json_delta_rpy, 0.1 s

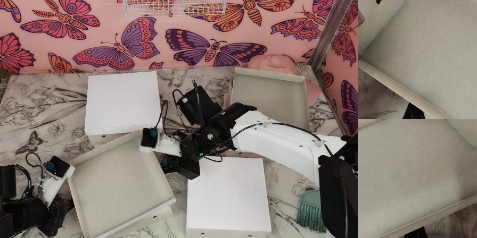R 259 30 139, -8 64 -76, 100 4 -7, 0. L 181 233 123, 52 -48 -70, -56 -82 14, 0. Camera -117 1 803, 62 -1 -78, 0 -100 1

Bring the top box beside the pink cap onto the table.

{"right": {"position": {"x": -0.7, "y": -1.1, "z": -11.8}, "rotation": {"roll": -0.4, "pitch": 0.2, "yaw": 0.4}}, "left": {"position": {"x": -0.5, "y": -1.0, "z": -10.9}, "rotation": {"roll": -0.1, "pitch": 0.1, "yaw": -0.1}}}
